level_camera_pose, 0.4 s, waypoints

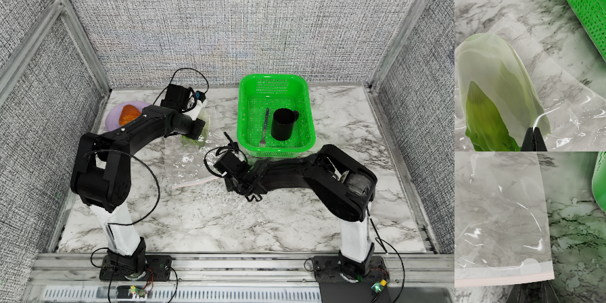R 11 846 477, -13 81 57, 97 -2 25, 15. L -123 752 611, 30 82 49, 86 -2 -51, 0. Camera 863, -2 83 56, 100 3 0
R503712369487581557597498525015 L469688403530582549586498449000

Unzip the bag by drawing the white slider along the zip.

R502711369487580558597499524030 L467690403527583548587500451000
